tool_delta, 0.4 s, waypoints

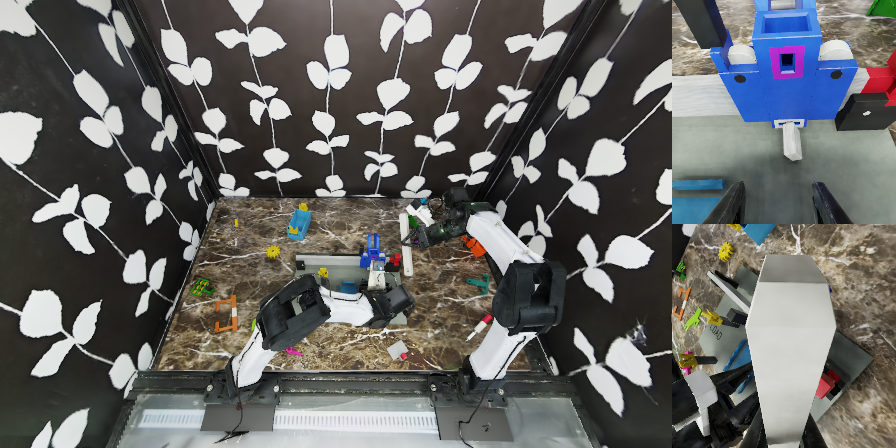R 229 696 499, -70 70 16, 65 53 54, 16. L 127 823 424, 2 55 83, 100 2 -3, 43. Camera 883, 1 77 63, 100 -1 0

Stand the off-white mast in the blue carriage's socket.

R545460504521519456484 L500500500500500500501
